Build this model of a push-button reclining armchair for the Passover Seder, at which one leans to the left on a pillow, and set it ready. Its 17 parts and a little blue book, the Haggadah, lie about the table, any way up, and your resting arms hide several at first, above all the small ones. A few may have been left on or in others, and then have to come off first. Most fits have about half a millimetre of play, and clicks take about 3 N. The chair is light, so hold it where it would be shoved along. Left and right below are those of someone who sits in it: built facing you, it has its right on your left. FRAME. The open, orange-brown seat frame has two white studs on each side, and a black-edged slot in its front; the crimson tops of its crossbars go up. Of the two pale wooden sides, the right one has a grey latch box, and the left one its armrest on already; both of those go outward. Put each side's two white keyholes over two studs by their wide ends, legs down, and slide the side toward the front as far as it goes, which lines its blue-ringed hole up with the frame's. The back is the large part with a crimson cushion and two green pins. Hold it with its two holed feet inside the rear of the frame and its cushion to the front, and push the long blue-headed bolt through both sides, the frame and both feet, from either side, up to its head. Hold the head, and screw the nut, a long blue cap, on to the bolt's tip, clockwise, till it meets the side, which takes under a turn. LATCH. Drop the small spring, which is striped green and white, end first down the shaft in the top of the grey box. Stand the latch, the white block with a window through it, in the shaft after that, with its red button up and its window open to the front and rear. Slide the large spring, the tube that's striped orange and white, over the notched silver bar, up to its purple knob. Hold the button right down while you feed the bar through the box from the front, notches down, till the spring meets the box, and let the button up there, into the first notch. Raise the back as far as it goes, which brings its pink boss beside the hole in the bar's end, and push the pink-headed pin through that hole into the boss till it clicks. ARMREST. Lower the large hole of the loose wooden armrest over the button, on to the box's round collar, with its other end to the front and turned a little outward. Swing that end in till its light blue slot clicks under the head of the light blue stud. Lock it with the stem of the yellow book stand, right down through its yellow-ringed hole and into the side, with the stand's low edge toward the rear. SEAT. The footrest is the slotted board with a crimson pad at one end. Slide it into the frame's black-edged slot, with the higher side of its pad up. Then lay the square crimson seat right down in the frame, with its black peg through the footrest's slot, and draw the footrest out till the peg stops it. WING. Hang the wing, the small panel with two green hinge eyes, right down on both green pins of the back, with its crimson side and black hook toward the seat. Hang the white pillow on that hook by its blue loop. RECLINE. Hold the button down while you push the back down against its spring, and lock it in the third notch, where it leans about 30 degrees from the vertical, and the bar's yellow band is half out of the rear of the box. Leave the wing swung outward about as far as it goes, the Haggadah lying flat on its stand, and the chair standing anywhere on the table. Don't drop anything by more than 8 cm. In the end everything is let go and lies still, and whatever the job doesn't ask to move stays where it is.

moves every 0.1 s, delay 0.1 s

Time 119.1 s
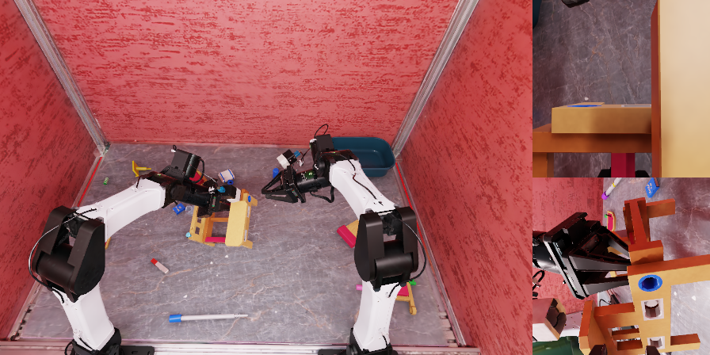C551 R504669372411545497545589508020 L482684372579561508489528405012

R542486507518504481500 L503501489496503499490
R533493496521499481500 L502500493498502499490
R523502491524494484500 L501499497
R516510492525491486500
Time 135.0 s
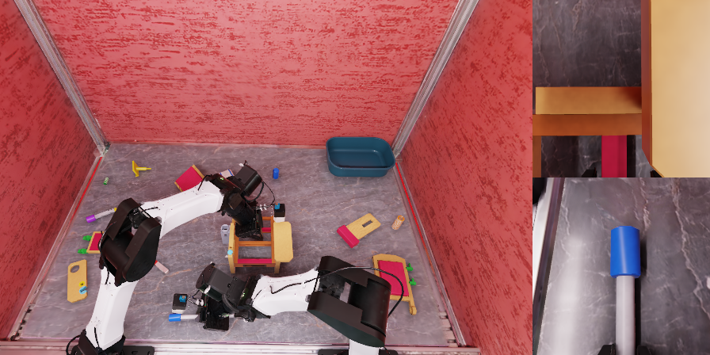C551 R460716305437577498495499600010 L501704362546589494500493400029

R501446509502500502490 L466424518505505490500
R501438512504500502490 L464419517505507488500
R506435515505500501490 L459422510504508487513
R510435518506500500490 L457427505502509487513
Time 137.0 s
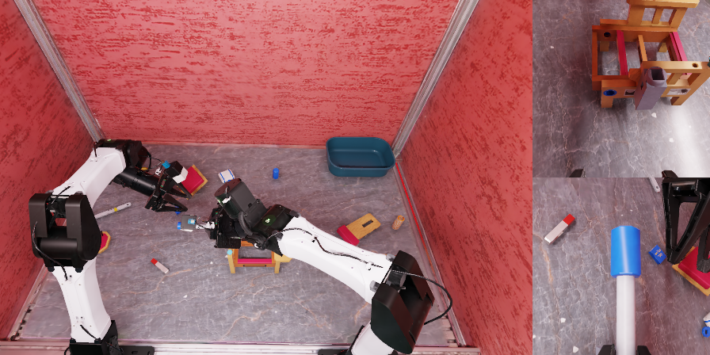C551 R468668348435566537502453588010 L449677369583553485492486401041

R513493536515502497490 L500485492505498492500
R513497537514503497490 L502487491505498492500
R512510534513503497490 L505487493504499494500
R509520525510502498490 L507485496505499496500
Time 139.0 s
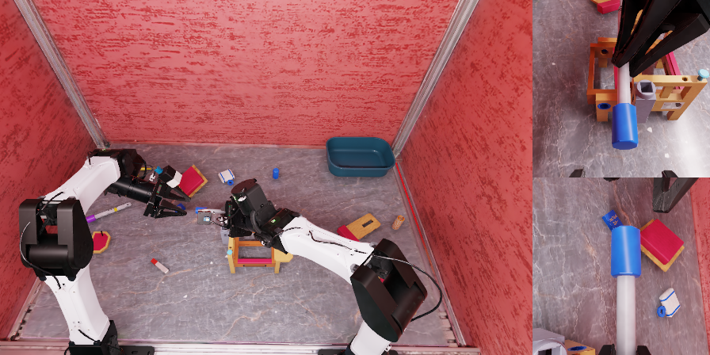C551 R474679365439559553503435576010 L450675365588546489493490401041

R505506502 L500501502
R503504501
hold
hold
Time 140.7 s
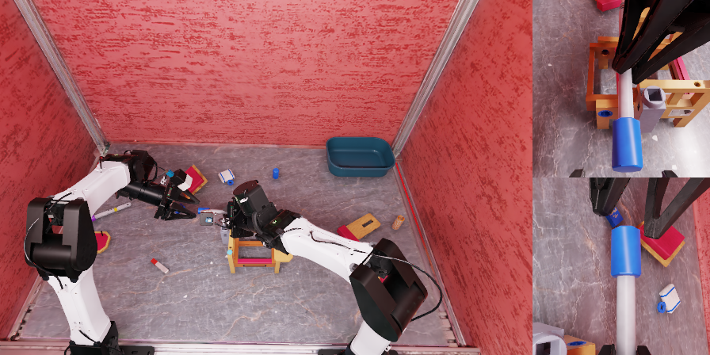C551 R476680365440559554503435576010 L456680366588546489493489401041

L508500498
L508501498
L508501498
L506500498
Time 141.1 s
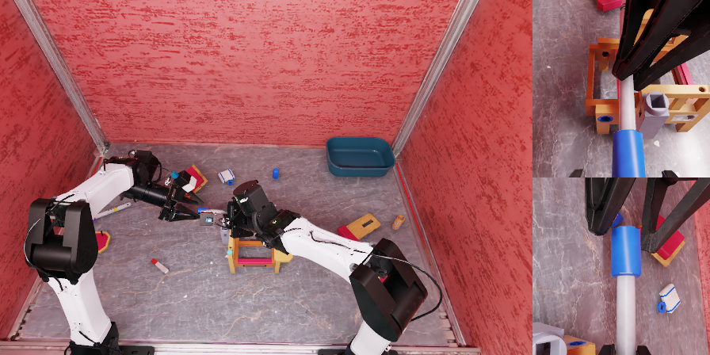C551 R476680365440559554503435576010 L458681366588546489493489401041

L504498498
L502497498
L501497497
L501498497
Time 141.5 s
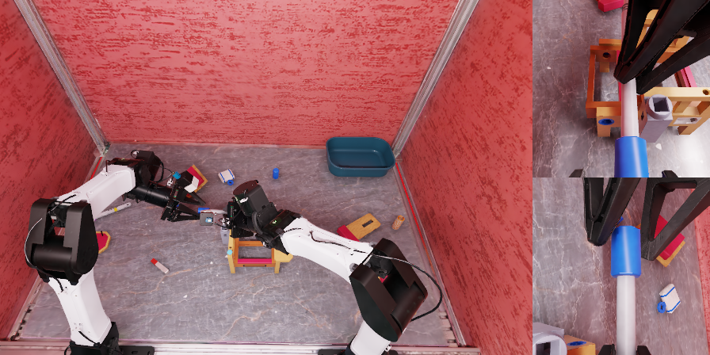C551 R476680365440559554503435576010 L459681366588546489494489401041

L501498496
L501498497
L501498499
hold
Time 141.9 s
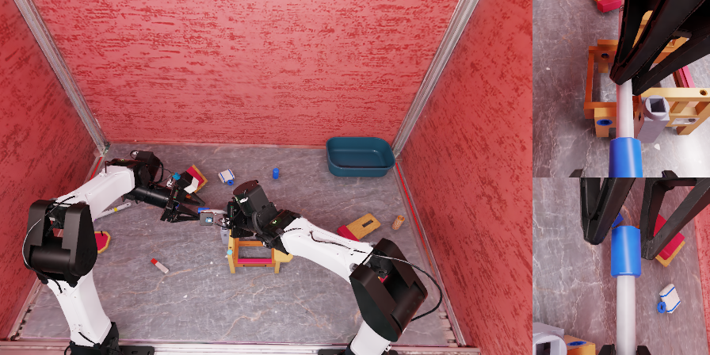C551 R476680365440559554503435576010 L460681365588546490494490401041

hold
hold
L500500500500501500467
L500500500500501500467
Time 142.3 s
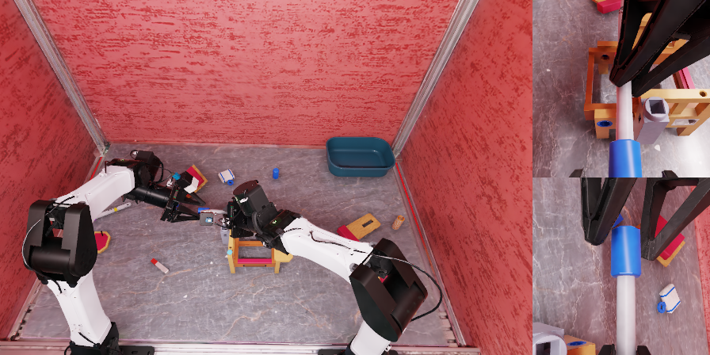C551 R476680365440559554503435576010 L460681365588546490493490401041

L500500500500500500484
L500500500500500500492
L500500500500500500492
L500500500500500500492
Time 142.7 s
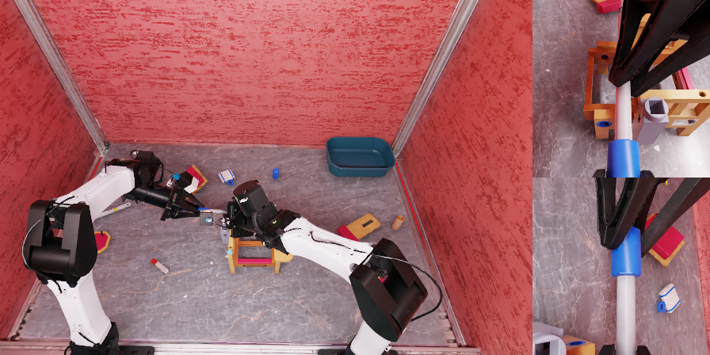C551 R476680365440559554503434575010 L460681365588546490493490401017

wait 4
R500500500500500500518
R501500500500500500518
R500500500500500500515
hold
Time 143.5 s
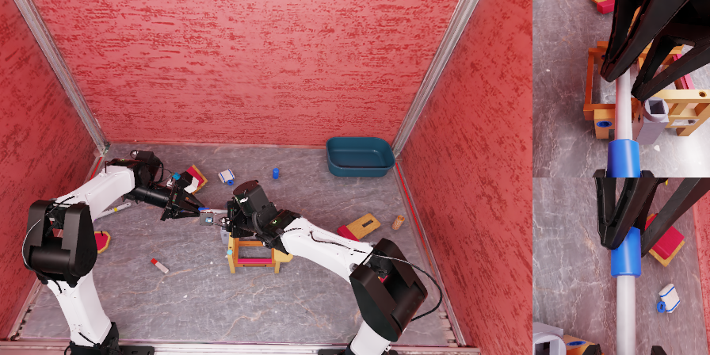C551 R476680365440559554503434575026 L460681365588546490493490401017

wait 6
R505495496
R509490492
R517481487
R522469484
R524457492500503501500
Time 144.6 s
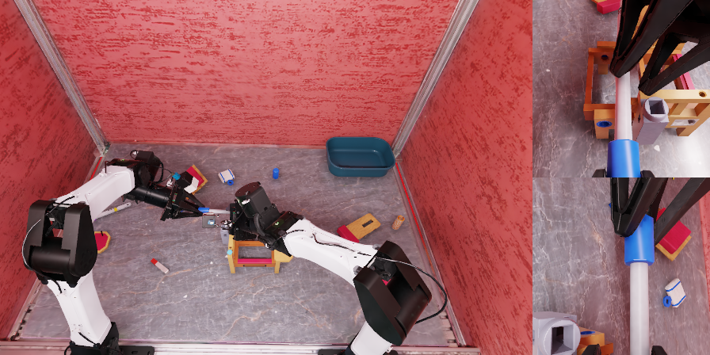C551 R478680363442561553502436577027 L460681365588546490493490401017

R524454500498505500500
R521459506496506499500
R528469509494509499500 L494500502
R537480507492512498500 L488499504499499502490
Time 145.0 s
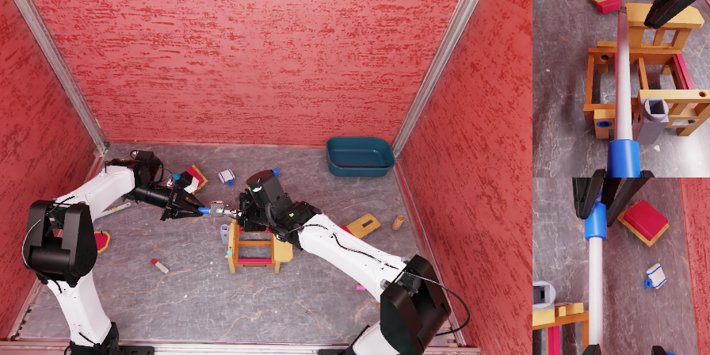C551 R485669364445562556507436577027 L460681365588546489493490401017

R538488505491513497500 L485499505
R539494504491514498500 L478500507498498503490
R540497504492515498500 L472504507496497503490
R540500504493515499500 L471507507495497504490
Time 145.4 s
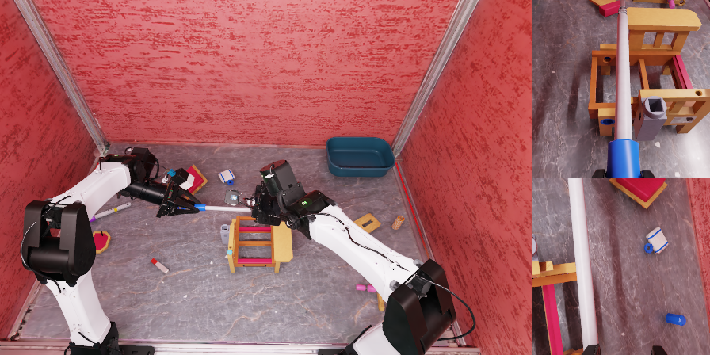C551 R497669367454569556515444581027 L457677366588546491494492401017

R542502504493516499500 L466511505493498504490
R543506503492516499500 L463513504492499505490
R541508501492515498500 L462515502492499505490
R540509500492515498500 L462524498491500504490
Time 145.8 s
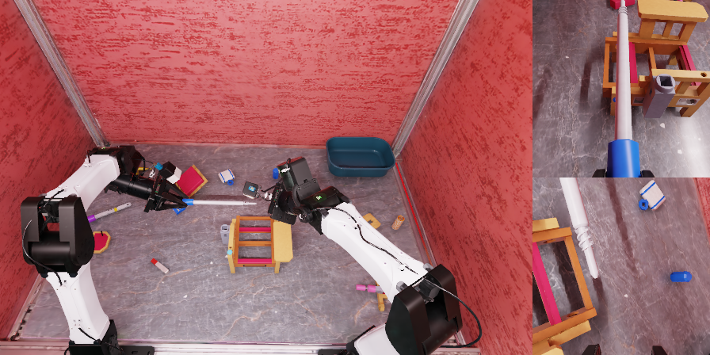C551 R510671369464574557528450582027 L447677370588547493498489401017

R540509499492515498500 L463531494491500503490
R540508499492516499500 L463537494490501502490
R542508499492516499540 L465541492491501502490
R543508499492517499540 L467543491492501501490
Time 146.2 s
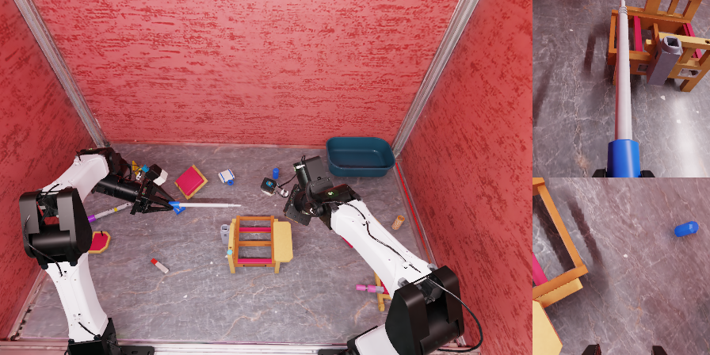C551 R523676370475580555540457581036 L436684371588548492500483401017

R540508498492515499540 L471540489493502501490
R540509497491516499522 L474540487492502500490
R541511496490516499513 L476541485491502499490
R536511496491515499500 L480537485491502499490
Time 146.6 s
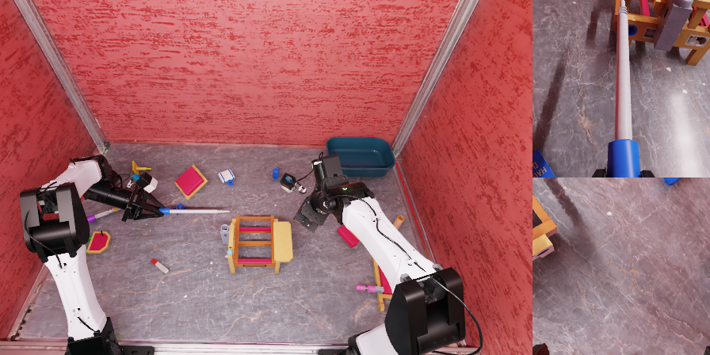C551 R536679371484584552554464576086 L428694371588547492501481402017

R538513496490515500500 L487532485492502499490
R538515496489516500500 L494527486492502499490
R536515496489514500500 L498523487493502499490
R535515495489515500500 L503519490493502499490
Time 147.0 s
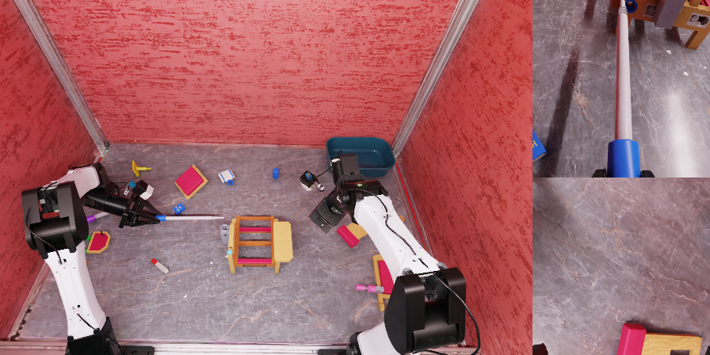C551 R550682370492588546566470568087 L424700370589545491501478402017

R535512495490515501500 L508516491494502499490
R531509496491514501500 L510513492494502500490
R532508491491515501500 L508512493494501500490
R532507486490517501500 L505509494494501500490
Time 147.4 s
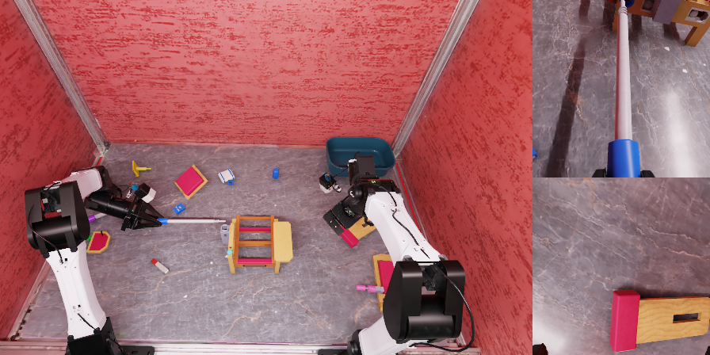C551 R561687369498592539576476560087 L425702369589545489500477403017

R526504486492514501500 L501508495495500500490
R528505481491516501500 L500507494495499499490
R529507476489517501500 L500507494495499499490
R524507478490514501500 L500507494494500499490
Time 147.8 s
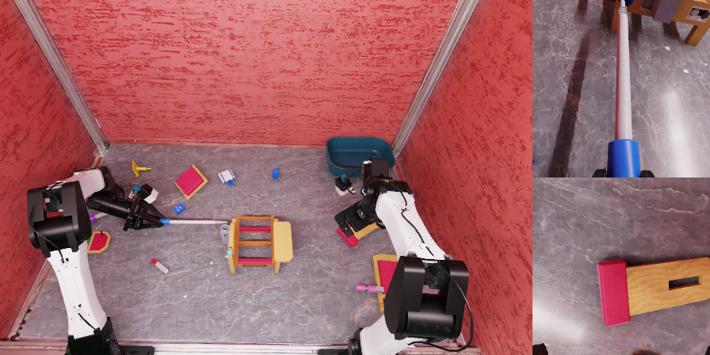C551 R571689364502595532586482547087 L427703369588545488499477403017

R526509474489516501500 L500505496495500500490
R527511471488517502500 L500504496496500500490
R521510473489514501500 L499504497496500500490
R524511470488516502500 L499503497
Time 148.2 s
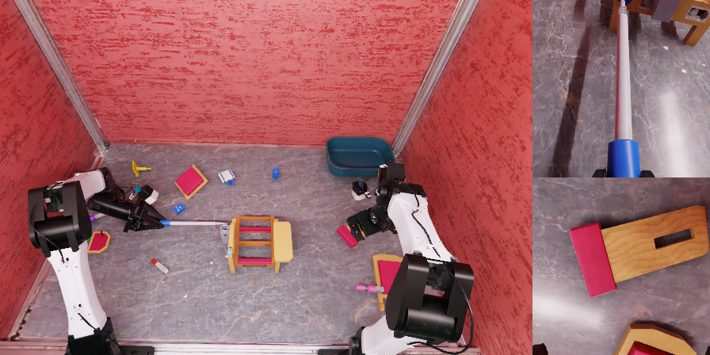C551 R580691358505597524594487533087 L427704368588545488499475403017

R524512468487517502500 L500502497
R519510472488513502500 L500501498
R522511469487515503500
R522511468487516504500
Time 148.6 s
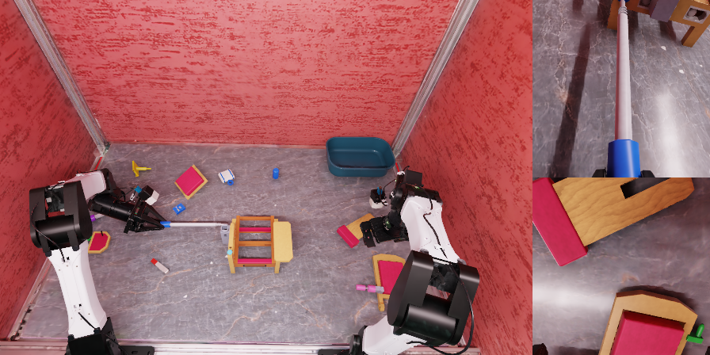C551 R587693352506598517598491519087 L427705368589544487499473404017

R516509473489513503500
R515509473489513503500
R511508475489511503500
R510507476490510504500
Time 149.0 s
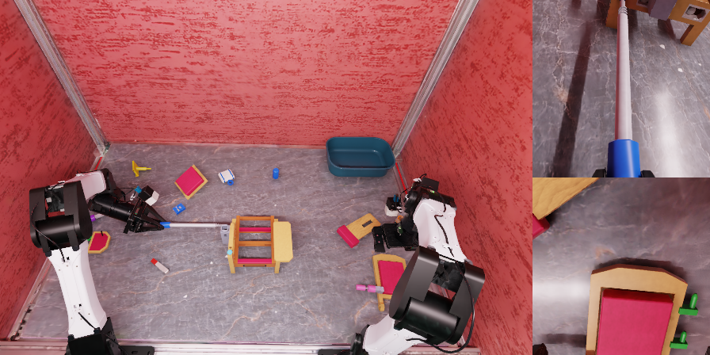C551 R595696345505599509600495503087 L427705367588545486499472404017

R509509477491509503500
R506509481492507503500
R502510483492505503500
R501509486493504502500
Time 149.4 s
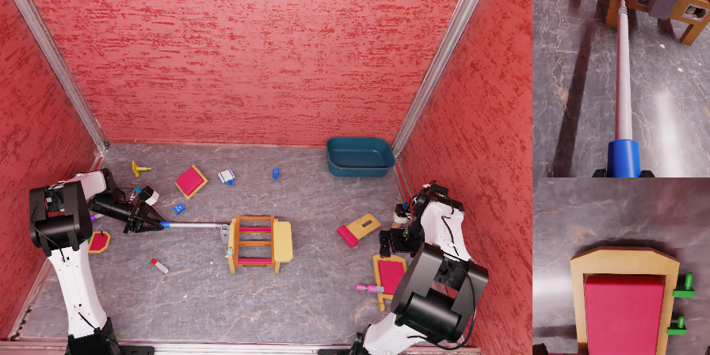C551 R598698341503600504600497494087 L427705367588545486499472404017

R499509488494502502500
R498509490495501501500
R499510492496500501500
R499511493496500501500
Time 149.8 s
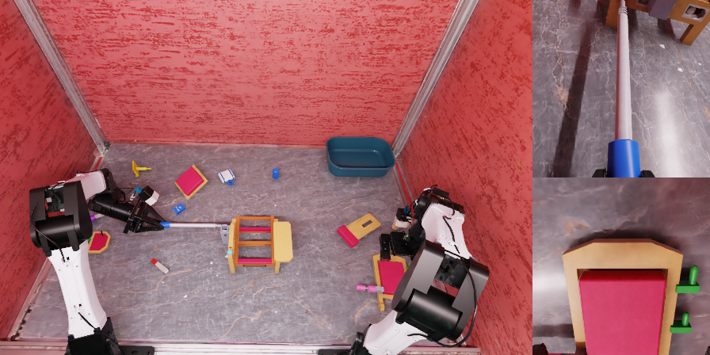C551 R599700339502600501600498491087 L427705367588545486499472404017

R499508494497500501500
R499506494497500500500
R499503495
R499502495
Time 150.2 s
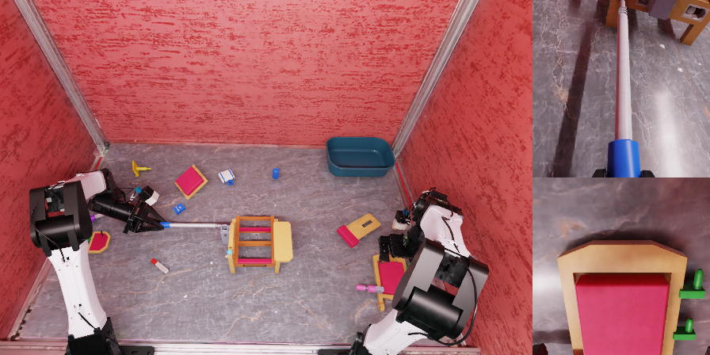C551 R599703339502600501600498491087 L427705367588545486499472404017

R499501495497500500500
R499501494497500501500
R499501494497500501500
R498501494497500501500
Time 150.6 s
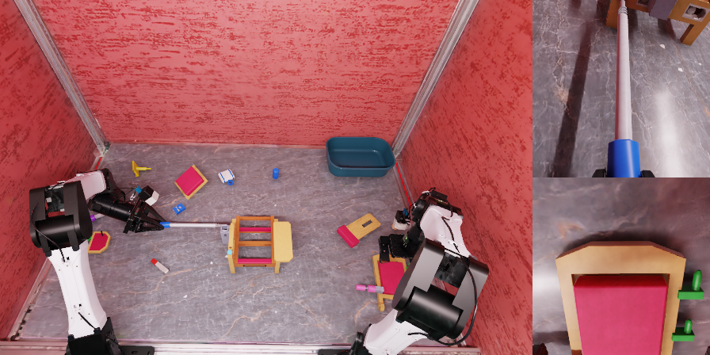C551 R599703339502600501600498491087 L427705367588545486499472404017

R498501495
R499500497
R499500498
hold
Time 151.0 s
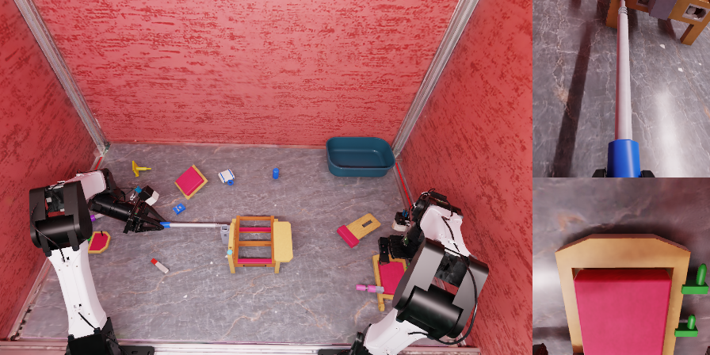C551 R598703337501600498600499491087 L427705367588545486499472404017

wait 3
R499508502
R497515502
R497517502
R499517503
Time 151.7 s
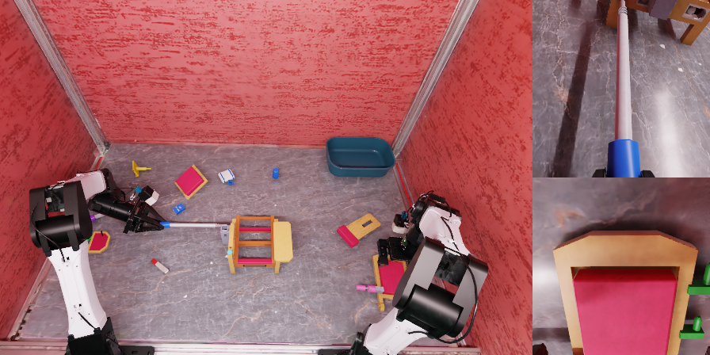C551 R598705336500600497600499491087 L427705367588545486499472404017

R501514506503500498500
R502513507503499498500
R501512507503499498500
R501510507
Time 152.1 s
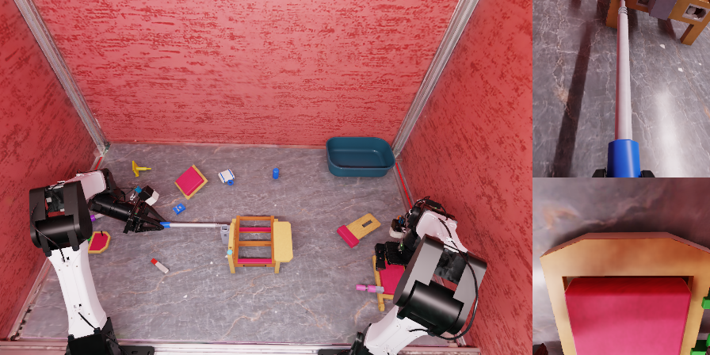C551 R598710336500600496600500490087 L427705367588545486499472404017

R500509506
R500509506
R500510506
R500508505
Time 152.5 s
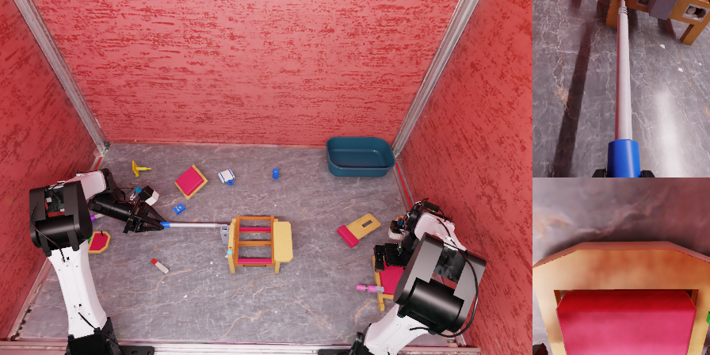C551 R598713336501600497600499490087 L427705367588545486499472404017

R500504505
R500502505
R499501505
R499501505
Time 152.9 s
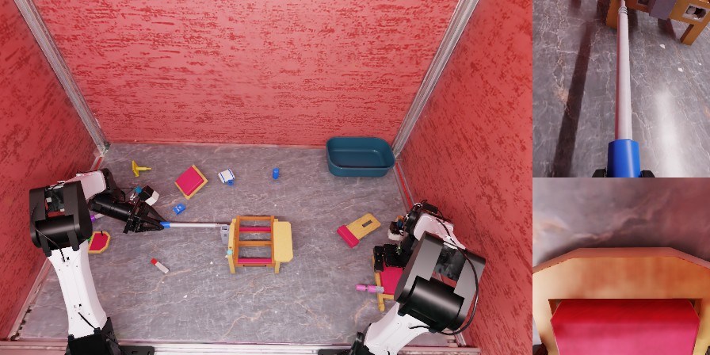C551 R598714336501600497600499490087 L427705367588545486499472404017

R499501504
R499501503
R500501502
hold
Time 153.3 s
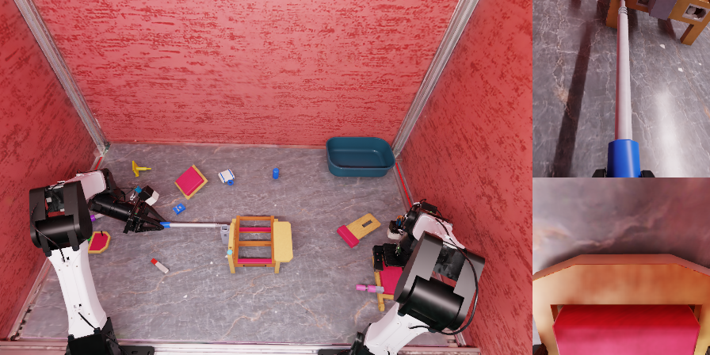C551 R598714337502600498600498491087 L427705367588545486499472404017

R500500501500500500471
R500500501500500500471
R500500501500500500484
R500500500500500500490
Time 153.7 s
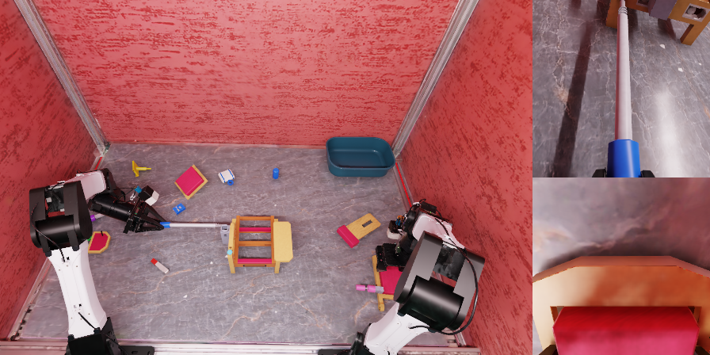C551 R598714337502600499600498491069 L427705367588545486499472404017

R500500500500500500490
R500500500500500500490
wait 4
R500492500
R500484500
R495472504501500500490
R490460508503500500490
R479450515507500500490
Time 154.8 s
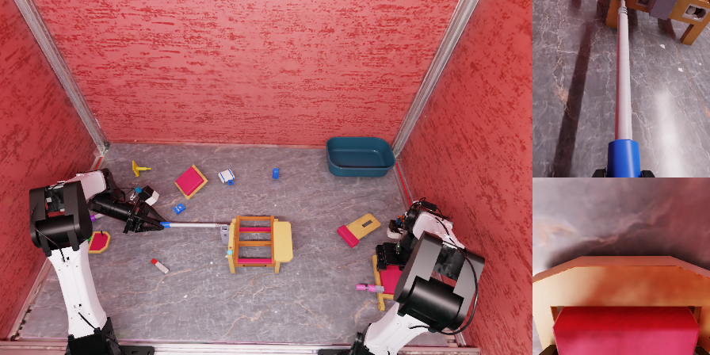C551 R597712338501600497600499491069 L427705367588545486499472404017

R469444517509500499490
R459440520511500500490
R454439521512500501490
R452440522512501501490
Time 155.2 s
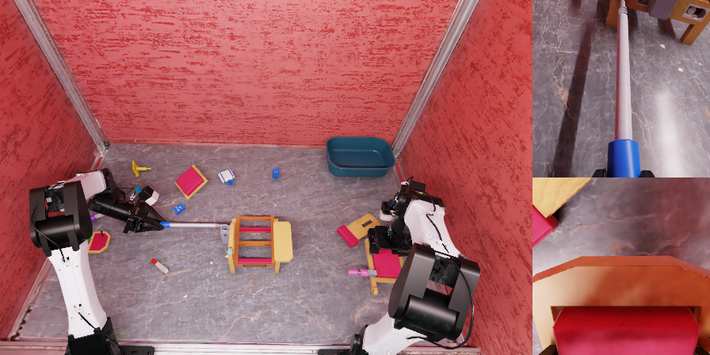C551 R588698345504600506600496496069 L427705367588545486499472404017

R452441523513502500490
R451443523513503500490
R452444521514503500490
R452446521515503500490
